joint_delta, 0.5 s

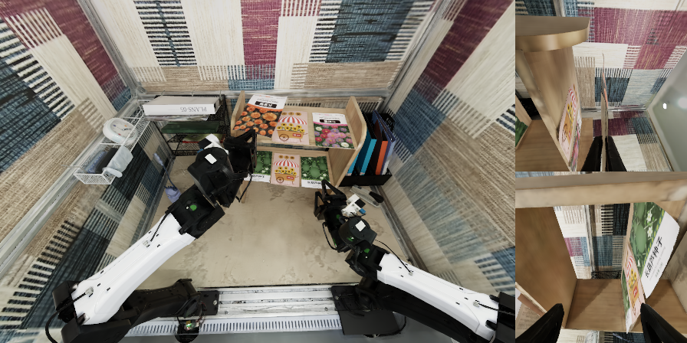R joints 45 50 22 34 37 89, 292 -168 276, 99 12 5, 4 4 -100, 72. L joints -46 72 80 -1 -26 -87, 334 67 491, 93 -35 9, -8 5 100, 2. Camera -41 58 799, 63 -1 -78, -3 -100 -1

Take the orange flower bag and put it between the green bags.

R338427625264037508485 L596411444419821485498
